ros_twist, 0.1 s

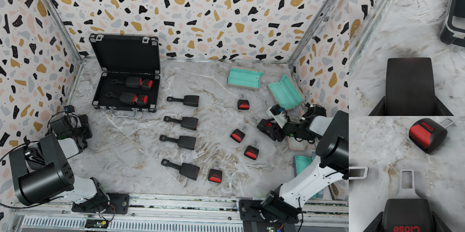R 349 -352 18, 47 60 -65, 77 -64 -3, 51. L 301 453 25, 71 23 -67, 32 -95 1, 48. Camera -94 32 823, 51 2 -86, 5 -100 0

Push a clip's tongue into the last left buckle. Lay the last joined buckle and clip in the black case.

right_twist: {linear: {x: -0.010, y: 0.067, z: 0.123}, angular: {x: -0.01, y: -0.04, z: 0.30}}
right_gripper: {position: 0.010}
left_twist: {linear: {x: -0.020, y: -0.113, z: 0.099}, angular: {x: 0.03, y: -0.07, z: -0.48}}
left_gripper: {position: 0.005}
